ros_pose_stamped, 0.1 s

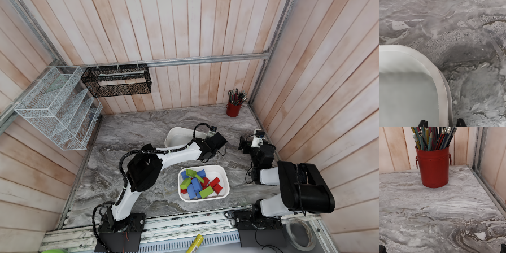R 370 -338 125, 98 -5 -19, -6 -100 -5, 92. L 361 -104 81, 67 -9 -74, -31 -94 -17, 24. Camera -88 -21 805, 63 1 -78, -1 -100 -3
right_pose: {position: {x: 0.3702, y: -0.3381, z: 0.1252}, orientation: {x: 0.770, y: -0.039, z: 0.637, w: 0.001}}
right_gripper: {position: 0.0916}
left_pose: {position: {x: 0.3606, y: -0.1043, z: 0.0805}, orientation: {x: -0.915, y: 0.178, z: -0.362, w: 0.023}}
left_gripper: {position: 0.0242}

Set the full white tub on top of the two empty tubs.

right_pose: {position: {x: 0.3541, y: -0.3322, z: 0.1094}, orientation: {x: 0.817, y: -0.042, z: 0.574, w: -0.004}}
right_gripper: {position: 0.0770}
left_pose: {position: {x: 0.3560, y: -0.1036, z: 0.1077}, orientation: {x: -0.918, y: 0.183, z: -0.350, w: 0.033}}
left_gripper: {position: 0.0247}
